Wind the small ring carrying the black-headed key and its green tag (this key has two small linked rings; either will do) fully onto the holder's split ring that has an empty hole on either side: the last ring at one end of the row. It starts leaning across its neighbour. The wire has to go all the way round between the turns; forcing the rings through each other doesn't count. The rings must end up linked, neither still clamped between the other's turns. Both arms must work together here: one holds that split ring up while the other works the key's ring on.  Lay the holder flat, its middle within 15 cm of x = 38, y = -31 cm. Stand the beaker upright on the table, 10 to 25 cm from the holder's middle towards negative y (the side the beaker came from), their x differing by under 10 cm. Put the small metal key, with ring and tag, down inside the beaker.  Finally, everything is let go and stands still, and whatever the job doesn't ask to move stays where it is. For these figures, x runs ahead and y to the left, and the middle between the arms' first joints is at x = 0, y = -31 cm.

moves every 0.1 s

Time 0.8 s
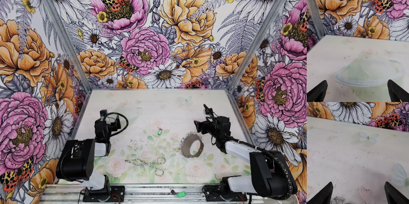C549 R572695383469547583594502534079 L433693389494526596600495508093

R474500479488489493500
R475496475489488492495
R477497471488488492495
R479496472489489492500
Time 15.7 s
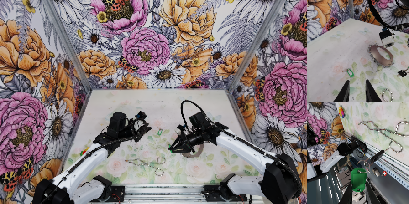C549 R521676327414545476550584478020 L496668355579541545550500413024

R488465521501511529500 L530489470499525502494
R489464519504509526500 L524489474499521501500
R492466514505505520500 L515492481500515500500
R494465512507504518500 L512493483500513500495
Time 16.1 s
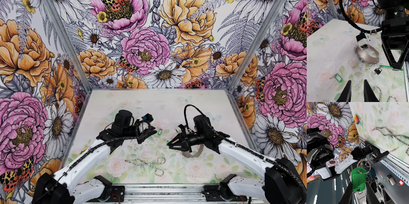C549 R519674332406529485533590470020 L503667349585543530534500406018

R496467510507503517500 L511492485500512499495
R498473507506503515500 L512490485500512499500
R499475506506502513500 L511490486500511499500
R499474506507502513500 L510490487500510499500
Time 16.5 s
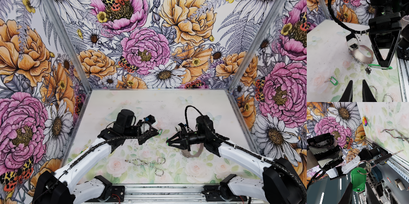C549 R518671334403521490523592467020 L506666346587544523526499403015

R500476505508502512500 L509491488500509499500
R500479504507502511500 L509491488500509499500
R500479505507502510500 L508491489500509499500
R500481504507502509500 L506492491500507498500
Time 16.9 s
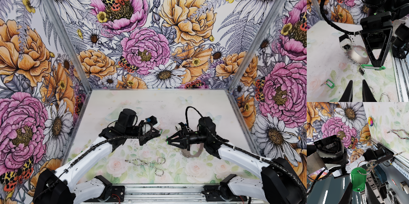C549 R517669335401514492516593467020 L507665344588544518520499402015

R500483504507501507500 L504492494500505498500
R501487503507501505500 L503493494500504498500
R501488503507501504500 L503494495500504499500
R501488503507501504500 L503494495500504499500
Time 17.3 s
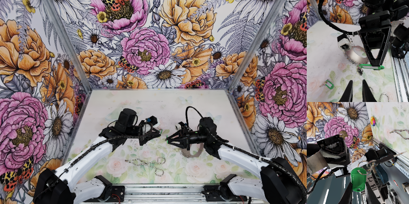C549 R517668335401513492514593467020 L508665343588544517519499402015

R501489503507501504500 L503493495500504499500
R501489503507501504500 L503493496501504498500
R501489503506501504500 L503492496501504498500
R501490502506501504500 L503492496501503498500
